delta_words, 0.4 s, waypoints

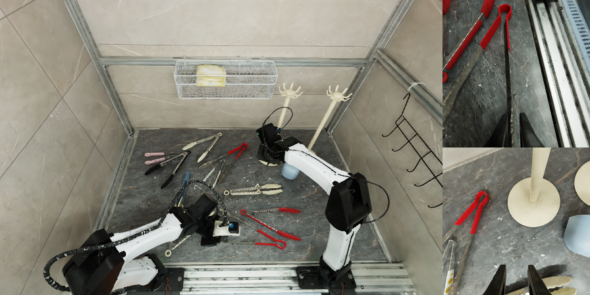R 210 735 565, 6 83 55, 95 12 -28, 25. L 26 814 237, 64 76 -8, -12 -1 -99, 14. Camera 886, 1 77 64, 100 -1 0

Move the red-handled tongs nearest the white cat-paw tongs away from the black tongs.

R left 109 down 77 away 76 tipaway 3 cw 14 tipleft 3 open 1 L right 0 open 1
